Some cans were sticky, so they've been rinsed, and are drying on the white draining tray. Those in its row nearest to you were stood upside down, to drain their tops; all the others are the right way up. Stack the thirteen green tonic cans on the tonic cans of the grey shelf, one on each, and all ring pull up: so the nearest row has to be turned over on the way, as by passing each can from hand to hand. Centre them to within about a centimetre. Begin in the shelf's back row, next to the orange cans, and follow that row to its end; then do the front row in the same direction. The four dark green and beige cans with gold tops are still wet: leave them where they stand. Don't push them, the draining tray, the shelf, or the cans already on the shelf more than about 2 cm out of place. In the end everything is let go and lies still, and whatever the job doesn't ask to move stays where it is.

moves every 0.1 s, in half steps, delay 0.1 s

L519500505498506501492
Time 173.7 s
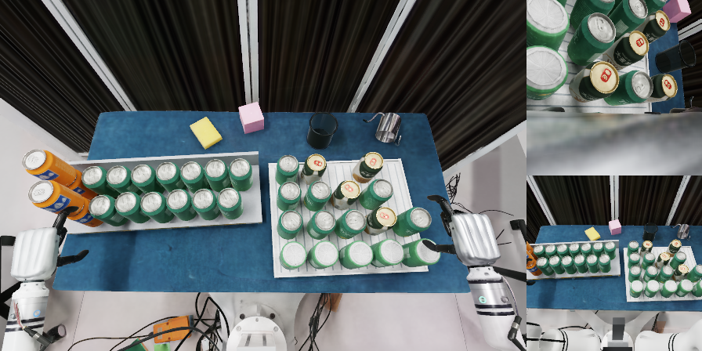C568 R599662285448573544498447585101e615593204 L388667278540575553492445583100e376599202

L541498511495512504492
L561496516492520503500
L567496519492522503500
L569496517492522506500
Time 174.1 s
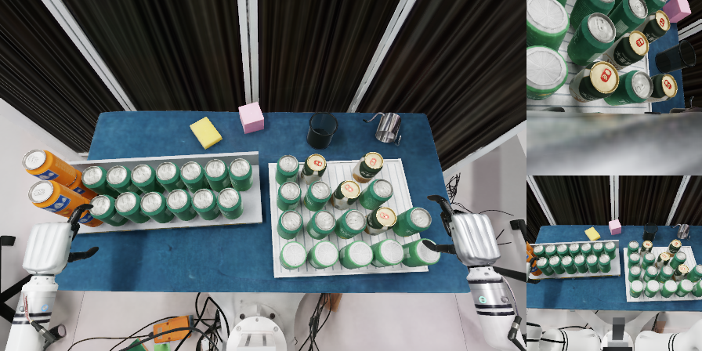C568 R599662285448573544498447585101e615593204 L398666281543578545503449586095e376597206

L572496518491522505500
L569496517492522503500
L569496517492522503500
L571496516492520506500
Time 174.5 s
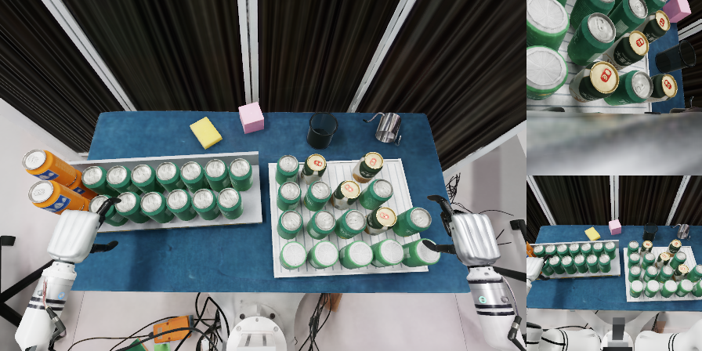C568 R599662285448573544498447585101e615593204 L412666285547582533518455587095e377592212

L571494516492520506500
L571492516492520503500
L568492516492520506500
L568494516492520506500
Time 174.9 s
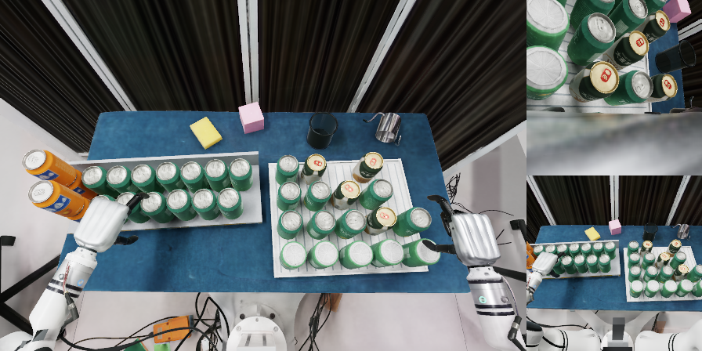C568 R599662285448573544498447585101e615593204 L427665288547586521533461586095e380588220

L569494517494518505500
L569494515495518506500
L571494513495518506500
L571494513495518506500
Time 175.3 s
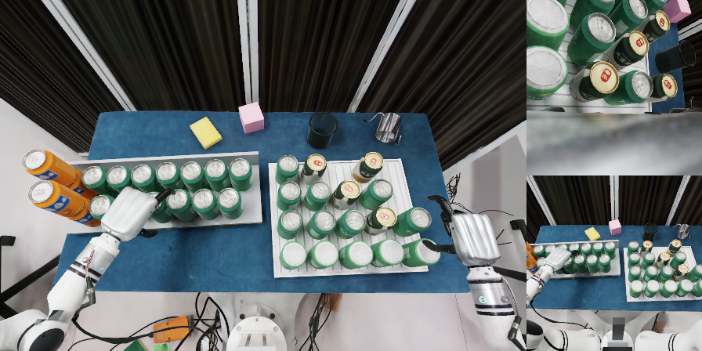C568 R599662285448573544498447585101e615593204 L441664291545589512546466582095e383584227

L573494512496518508500
L571494511497518510500
L573494509498516507500
L575496508498516507500
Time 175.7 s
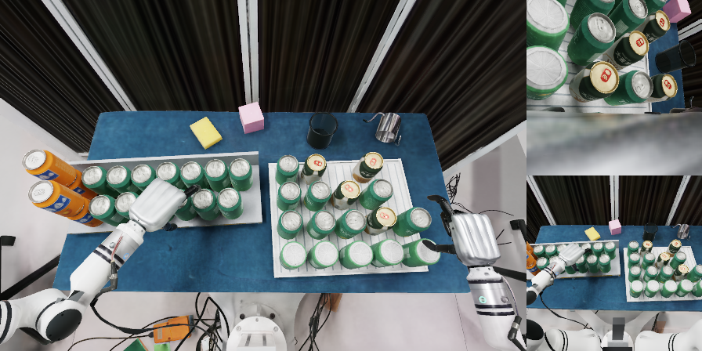C568 R599662285448573544498447585101e615593204 L454663294539592505557471577095e389581235

L576496504498516507500
L576496504500516507500
L575498503503516508500
L574500501506516508500
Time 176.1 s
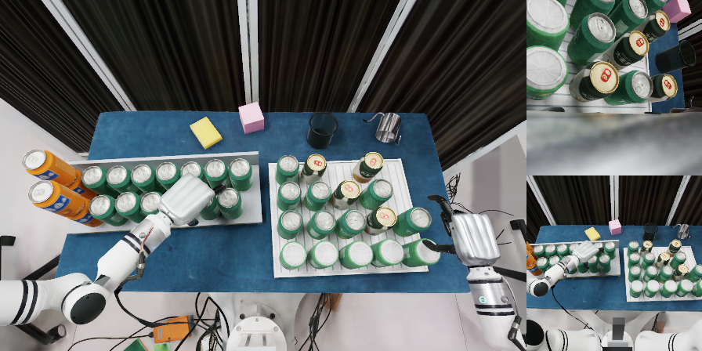C568 R599662285448573544498447585101e615593204 L469663295533594502567475570095e396581243

L576502500506514508500
L571500501508512507500
L567500499508512504500
L558502500508510504500
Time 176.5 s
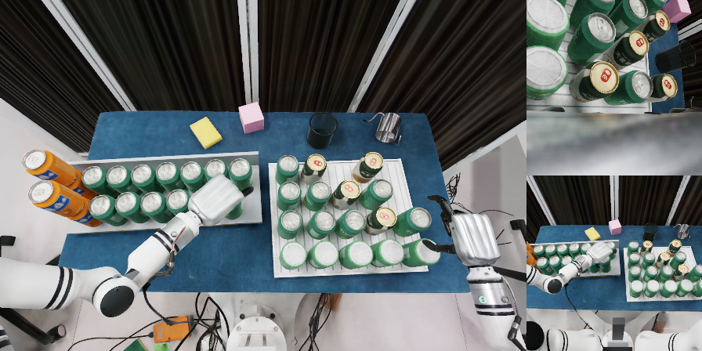C568 R599662285448573544498447585101e615593204 L483663295528596505575475561095e405583251

L551502501509510505500
L533502500507506502500
L527502499506504501500
L526502500507504502500
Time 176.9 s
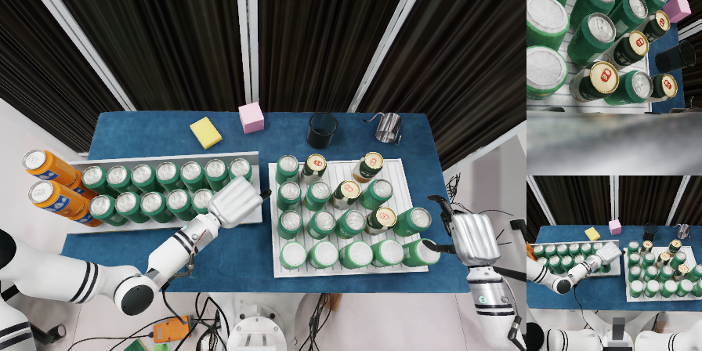C568 R599662285448573544498447585101e615593204 L491664295526596509579474556095e411586255

L524502499504504502500
L520502500504502502500
L518500501506502501500
L517502499504504502500
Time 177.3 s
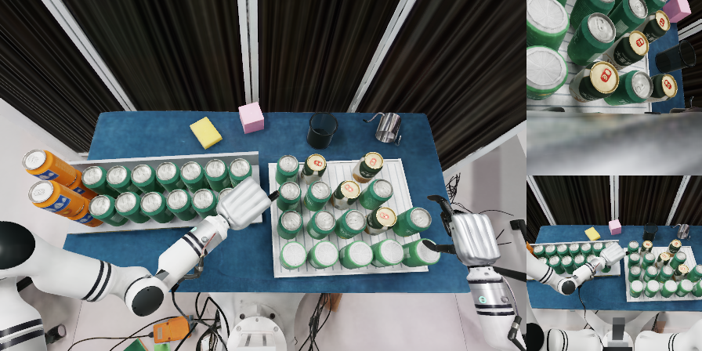C568 R599662285448573544498447585101e615593204 L495664295525596511581473553095e414588256

L513500500
L513500500503502500500
L514502499504502502500
L514502499
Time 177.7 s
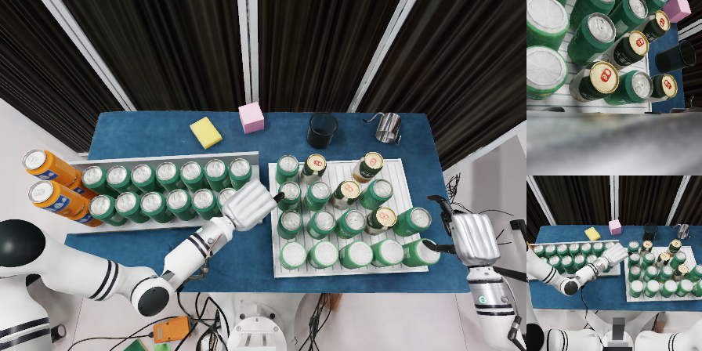C568 R599662285448573544498447585101e615593204 L498664295523596514582473550095e416589257

L508500501
hold
hold
hold
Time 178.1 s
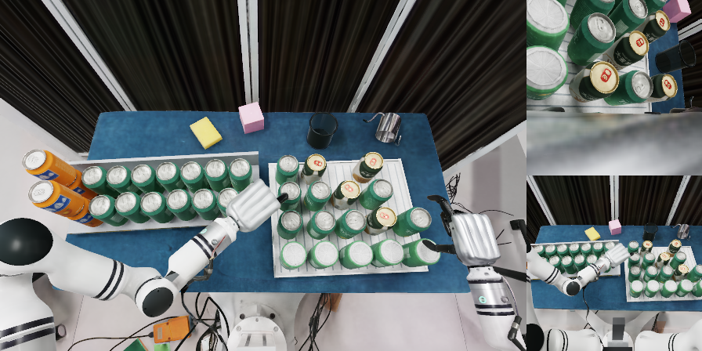C568 R599662285448573544498447585101e615593204 L499664295523596514582473550095e419592258

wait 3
L517510492503502498500
L535518483506502495500
L553524474505502496500
L562524475503500498500
L563526480499500498500
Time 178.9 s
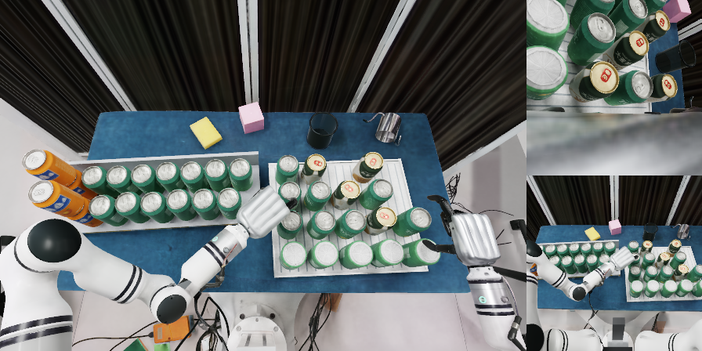C568 R599662285448573544498447585101e615593204 L508668292525595518582469548095e425599260

L558528483494500502500
L540534489
L527540492496500501500
L512528496
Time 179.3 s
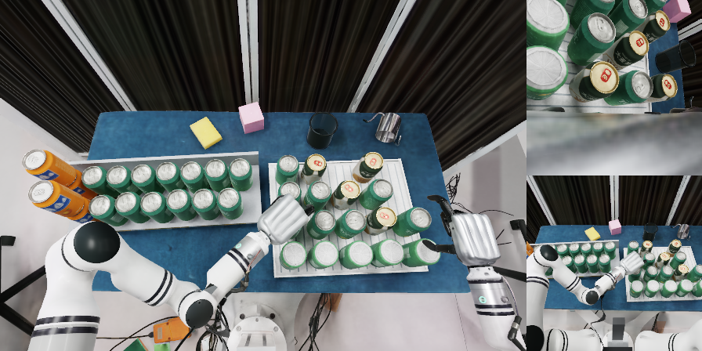C568 R599662285448573544498447585101e615593204 L516675290524596515582472550095e433605260

L505524496
L502528499
L500528497
L500522497
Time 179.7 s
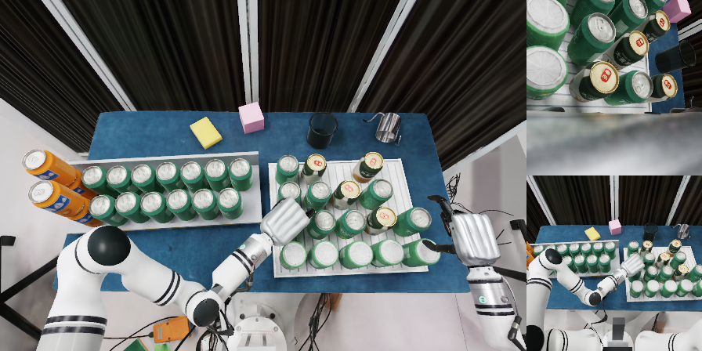C568 R599662285448573544498447585101e615593204 L517680290524596514582472550095e435609260

L500520497
L500518497
L500514497
L502514496
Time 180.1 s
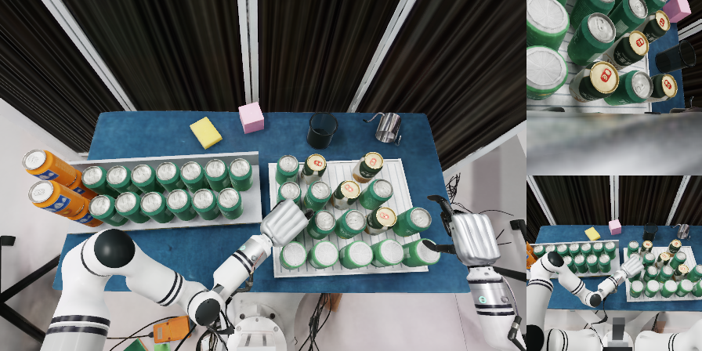C568 R599662285448573544498447585101e615593204 L517683290524596514582472550095e436612259

L500514497
L500514497
L500508497
L502504496
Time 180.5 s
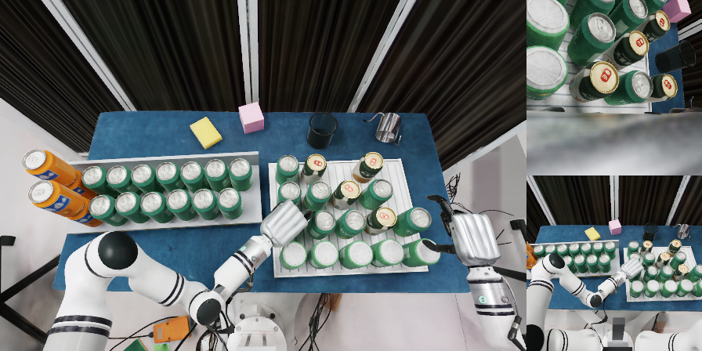C568 R599662285448573544498447585101e615593204 L517685290523596514582473550095e436613258

hold
hold
hold
R500500500500500500492 L500500497500502500460
R500500500500500500492 L499500498500502500460
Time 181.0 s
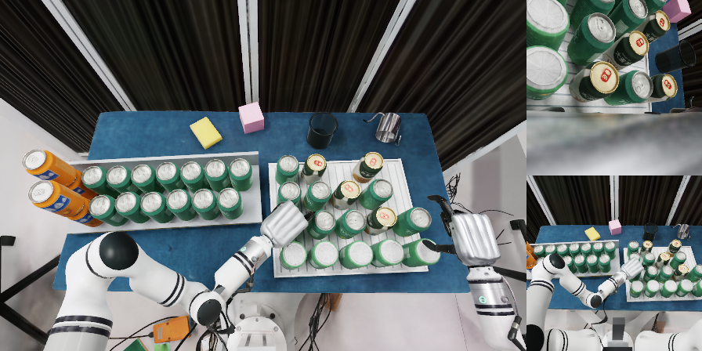C568 R599662285448573544498447585100e615593204 L517686289524596514582473550068e436614258

L500500500500500500460
L498500501500500500460
L498500501500500500460
L500500500500500500460
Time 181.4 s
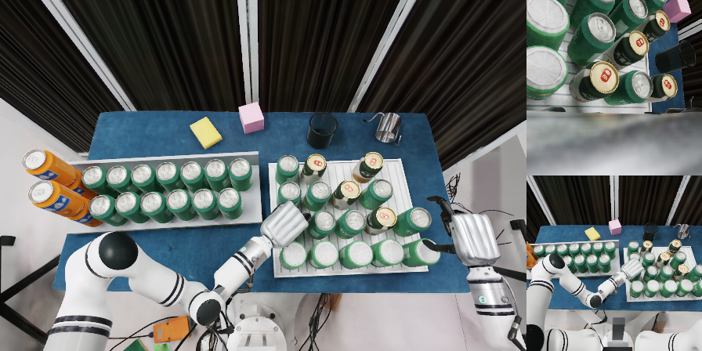C568 R599662285448573544498447585096e615593204 L517685289524596514582472550063e436613259

R488500497500496497500 L500478500
R475500494501492494500 L500458500
R464500492501490494500 L504432502
R458500492501488494500 L504422505
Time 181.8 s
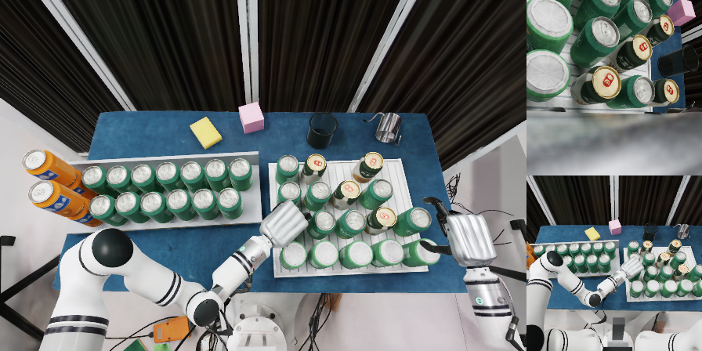C568 R595662284448574543493447584096e615593204 L516679289523597513583474550063e434608260

R458500492501488494500 L505422504
R463500491501488494500 L488426501
R463502491501488494500 L473428501
R470502493501490494500 L472442504
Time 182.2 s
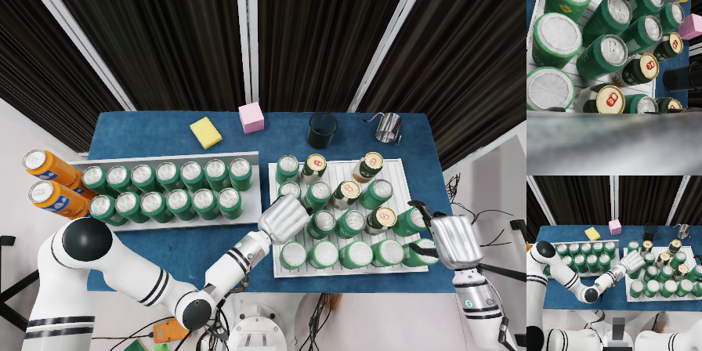C568 R587662282448576539483447583096e615593205 L514666288523596513583473550063e430597261

R471500492501492494500 L466448511502496496490
R468500492501492494500 L455448514502496496490
R476500496500494497500 L465460514
R479502496500494497500 L469460516505496496490
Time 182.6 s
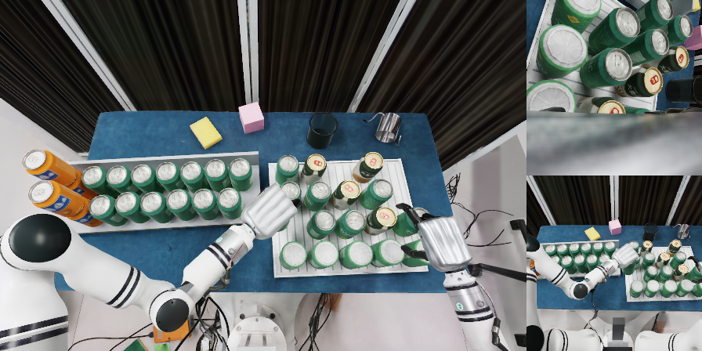C568 R581662281449578537477447582096e615593205 L506657291524596514581472552063e422588259

R474502492499492496500 L461456518504496495490
R468502492500490497500 L451450528505494496490
R471502492502492496500 L448452530505492496490
R472502494501492494500 L448456527505492496490
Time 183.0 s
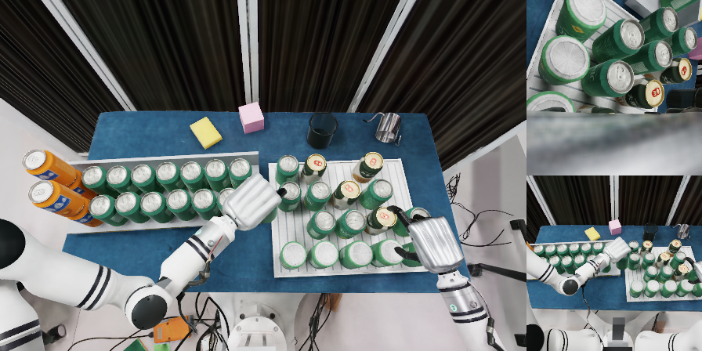C568 R577662280450580534471447580096e614593206 L496650295525595516578470555063e414580255

R470502493499492496500 L446460529504492499490
R472502494499492496500 L444466528504492499490
R471502492500492497500 L442468530504490499490
R472500494502490496500 L440474526502488499490
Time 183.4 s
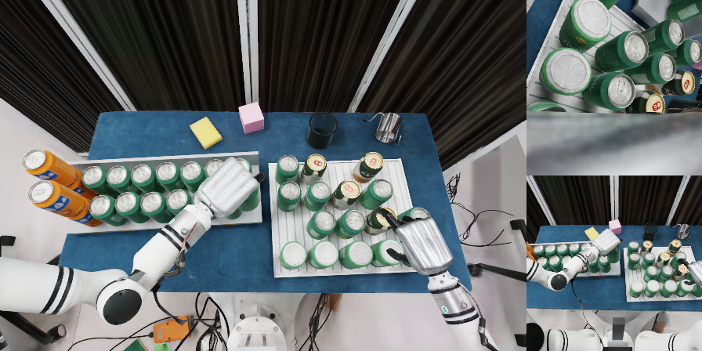C568 R571662279451581532465448578096e614593207 L484644301525595519574469560063e406573249

R471502492501490494500 L440476526502488499490
R471502492501492494500 L438480525501486502490
R471502492500492497500 L436482524501486502490
R470502493500492497500 L433486521500484500490
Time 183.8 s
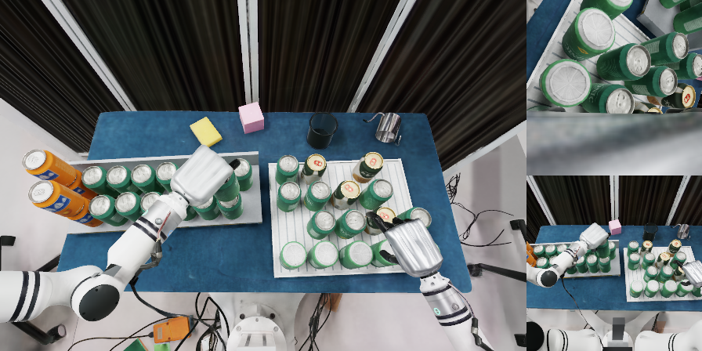C568 R565662277452582530458449575096e614593208 L471641305523595520567470568063e401568242

R470502493501492494500 L431488523501484502490
R468502492502492496500 L432488520501484502490
R470502490500492497500 L431488518501482502490
R471504492499490496500 L431488518501482502490
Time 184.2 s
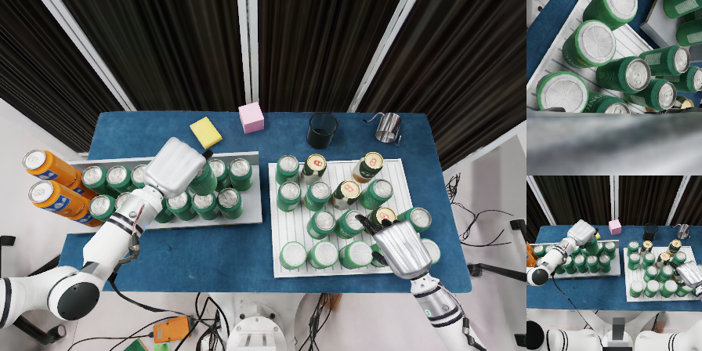C568 R560663276453584528453449572096e614594209 L457640308519596522559471575063e398564237

R471502492501490494500 L431490518501482502490
R472502494502492496500 L428492518500480503490
R471502492502492496500 L428494515498480501490
R470502493502492496500 L430494514501482502490
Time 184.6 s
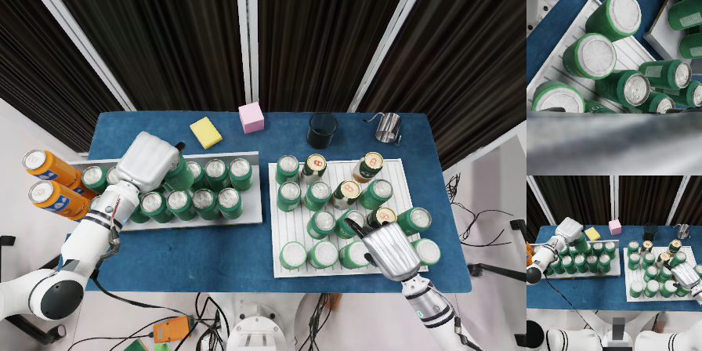C568 R554663275455585526446451568096e614594210 L443639311516596522549473583063e396561232

R468502492500492497500 L428494515501480502490
R470502490500492497500 L428494515501480502490
R471502492501492494500 L428492515501480502490
R470502493501490494500 L427494513501480502490
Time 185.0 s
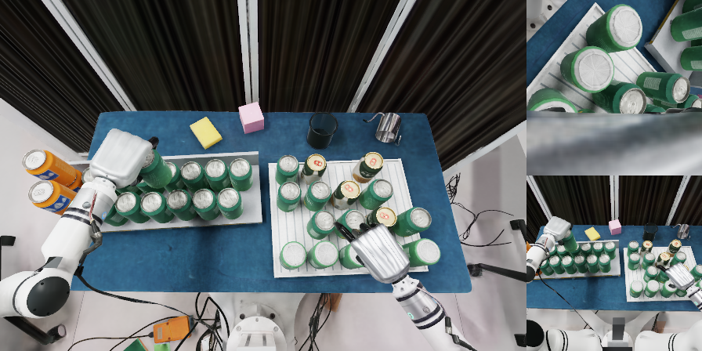C568 R549664273457587525441452565096e613595212 L429640313511597523537474589063e395559229

R468502492500490497500 L427494513503480500490
R468504492502492496500 L427496513503480500490
R468504492502492496500 L427496513503480500490
R468504492500492497500 L426496512503480500490
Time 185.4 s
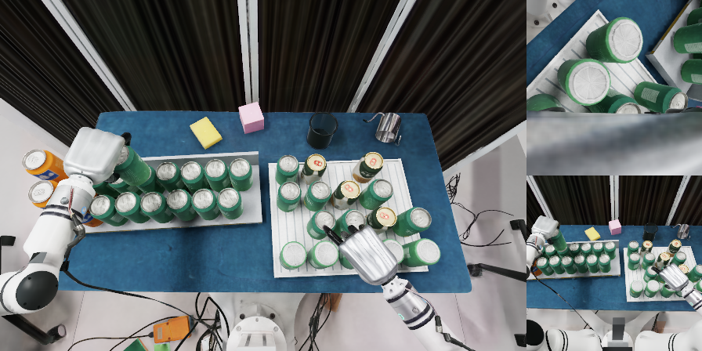C568 R543664272458588523436453561096e613596214 L415640315508597525525474593063e394559227

R470502493502490496500 L427496511501480502490
R468502492502490496500 L427498511501480502490
R468504492501490494500 L430500511503482500490
R465504491501492494500 L433504508503484500490
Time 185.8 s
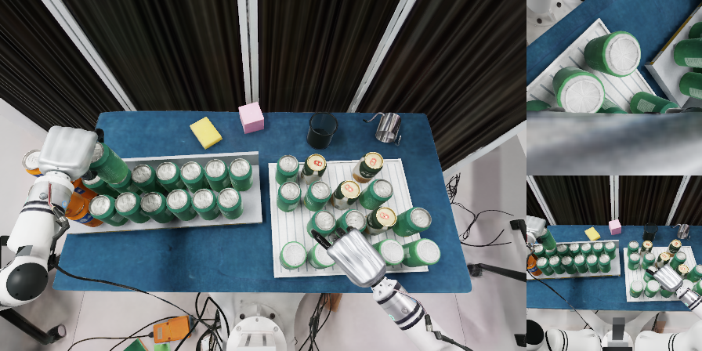C568 R537665270460589521430455556096e612597216 L400641316504597526512474596063e393560227

R468504494502492496500 L438508508503484500490
R470504493502492499500 L445510507503486500490
R472506494502492496500 L452508507503488500490
R482504496 L472502506503492500490
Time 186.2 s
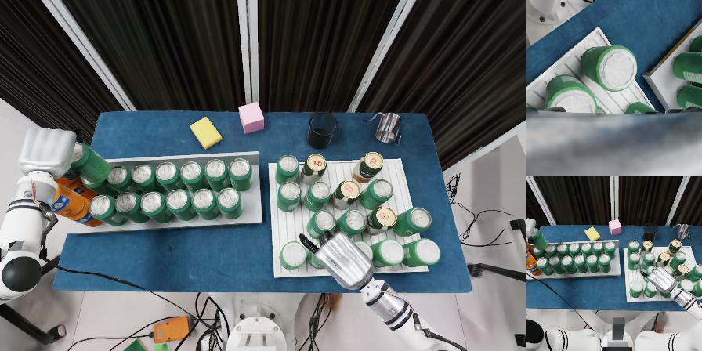C568 R531666269462590521425457551096e611599217 L389644317502596526502474596063e392562227

R483504498502496499500 L476504506503494500490
R482504496502494496500 L476508506501494502490
R482504496 L476506506501494502490
R484504499502496499500 L485506507
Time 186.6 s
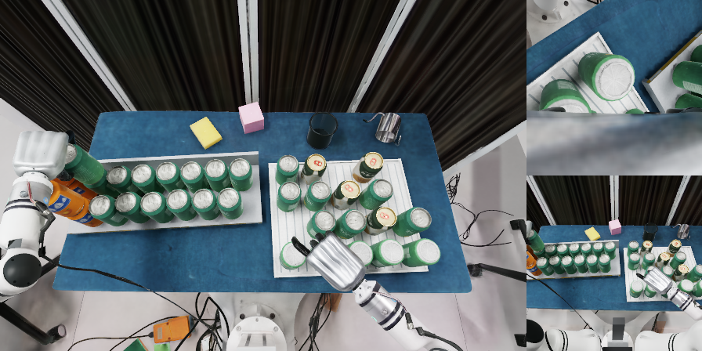C568 R528667268463591520423458548096e611601219 L385646317500597526498474597063e391564228

R483506498 L489506506
R486506498500496497500 L491508505
R489506499 L494502505
R489504499502496499500 L494502505
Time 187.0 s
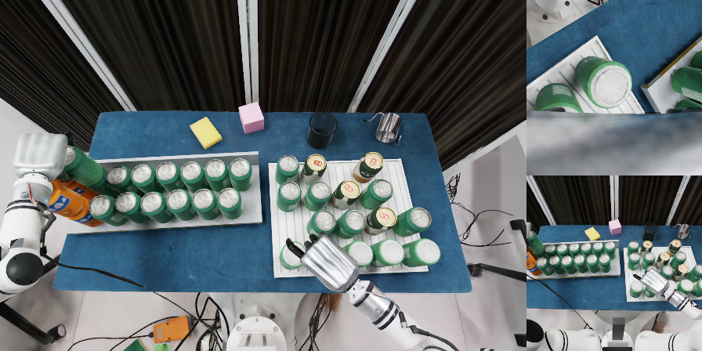C568 R525668268464591520421459546096e610602220 L383649317501597526498474597063e390566229

R486506498 L496504505
R489506499502496499500 L496504505
R494504499 L499500506
hold
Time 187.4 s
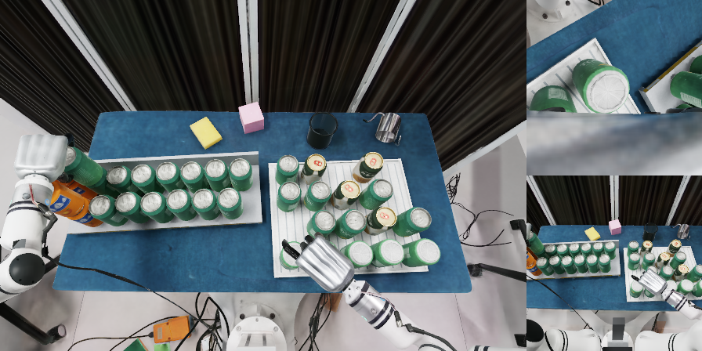C568 R523669268464591520420459544096e610603221 L382650317500596527498473596063e390568229

hold
hold
hold
R486510498 L500498500501500502527
R474522500 L500498500501500502527
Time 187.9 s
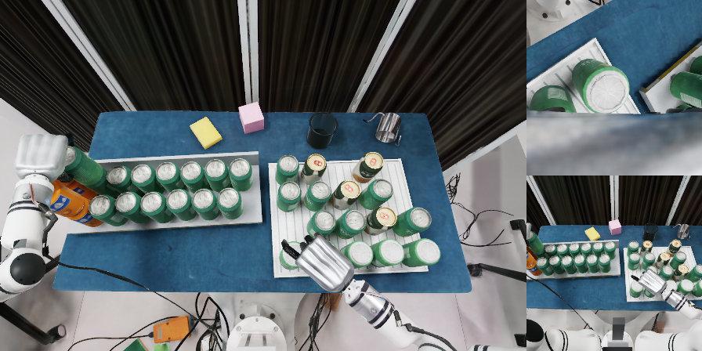C568 R522670268464591520420459544096e609605221 L382650317500596527498473596063e390568229

R482538499 L501498502500500500520
R496546501 L503502500499500498505
R500546500
R500542500
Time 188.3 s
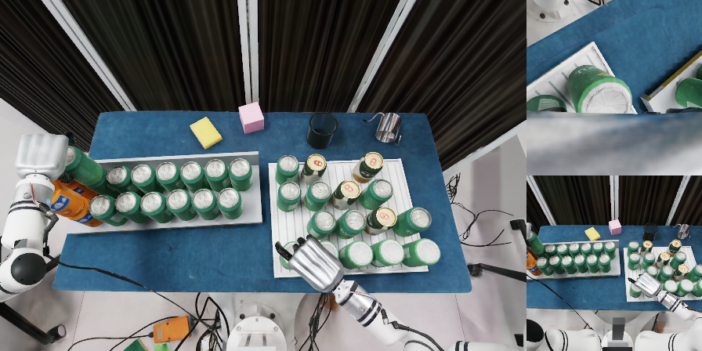C568 R520679268464591520420459544096e607613221 L383650318500596527498473596076e390567229

R500536497 L497482500
R502532499 L499464498
R500520500 L503458500
R500510500 L503466500
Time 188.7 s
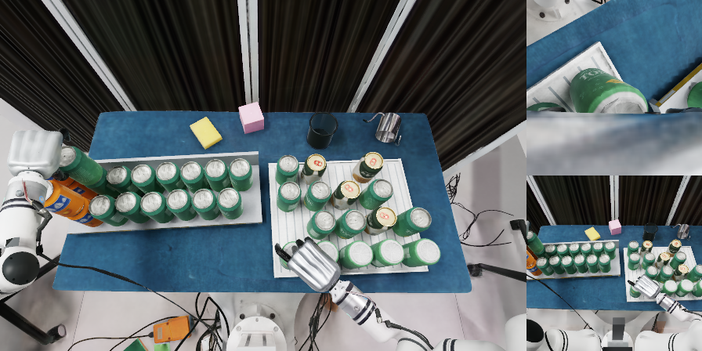C568 R520685268464591520420459544096e605618221 L382644318500596527498473596076e391564227

R499506498 L502472499
R502506499 L502478499
R502504499 L504484499
R502504499 L504488499
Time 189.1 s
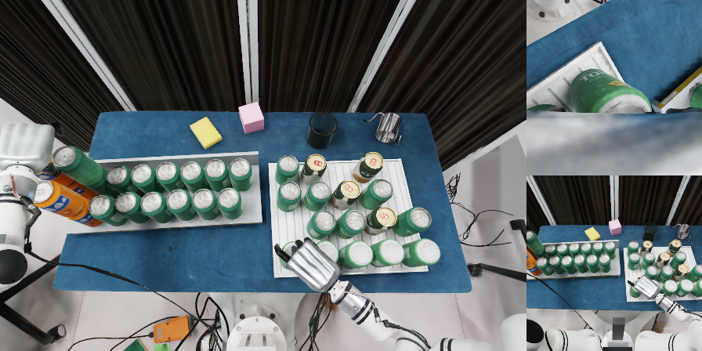C568 R520686268464591520420459544096e605619221 L382639318500596528498472596076e392559225

R500504497 L503488498
R502504499 L502486499
R500504500 L502488499
L502494499
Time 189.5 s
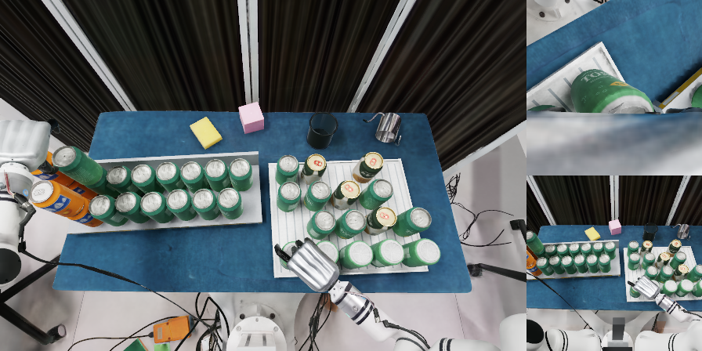C568 R520686268464591520420459544096e604619221 L382636318499596528498472596076e393557224

L503500498
L504502499
hold
hold
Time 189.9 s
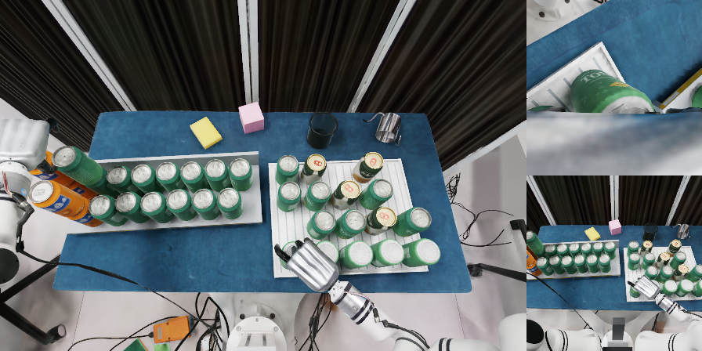C568 R520687268464591520420459544096e604619221 L382636318500596528498473596076e393557223

hold
hold
R502500499499500498460 L502500499500500500516
R502500499499500498460 L500500500500500500516
R501500502500500500460 L500500500500500500509
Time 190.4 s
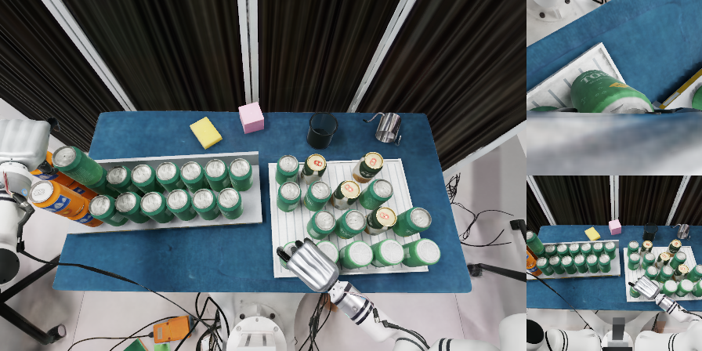C568 R520686267464591519420459544069e604619221 L382636317500596527498473596088e393557223

R501500502500500500460
R500500500502500499460
R500500500502500499460
hold
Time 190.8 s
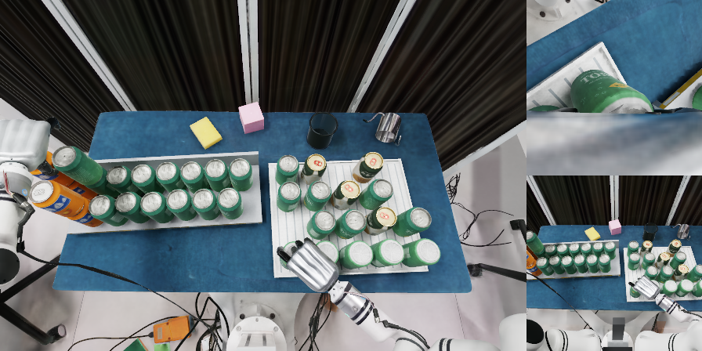C568 R520686268464591520420459544069e605618221 L382636317500596527498473596089e393557223

R500480500 L514496495506504498500
R500458500 L527494489512508493500
R498432504 L539496482514512489500
R496420505 L544498479516512488500
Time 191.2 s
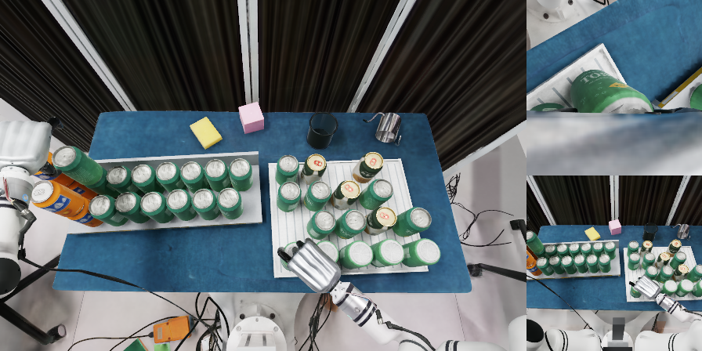C568 R520680267465592519420461544069e606614221 L387634316506594534501465594089e391558222

R498432504 L538498481513510490500
R495434506499500506490 L543498477514512489500
R493426508499500511490 L552494473519516485500
R493442508502500509490 L537500479513512487500
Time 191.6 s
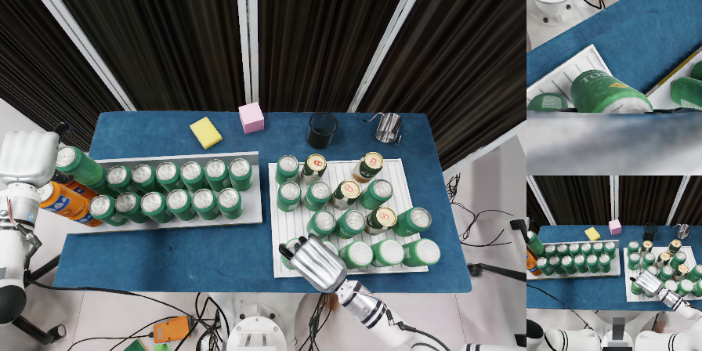C568 R520669267463591517421459545069e609605222 L395633312516589543505456589089e388562220

R491450515499500516490 L537498479513512487500
R483444518494500528490 L552492473518516484500
R482438526496500534490 L559494465519516483500
R484446525494498535490 L556494467519516483500
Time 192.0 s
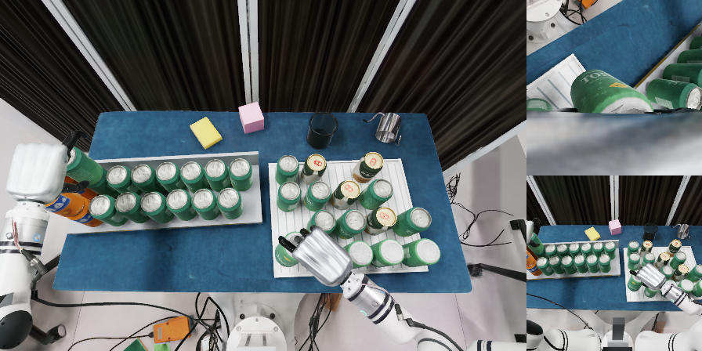C568 R517658270447584511430448549069e609600223 L406631307531579552510442581089e383570218

R484454525494498535490 L554494468518516481500
R482454526494498535490 L548494471519516483500
R481458525492498536490 L545492470518514484500
R481458525494498538490 L545494470518514484500
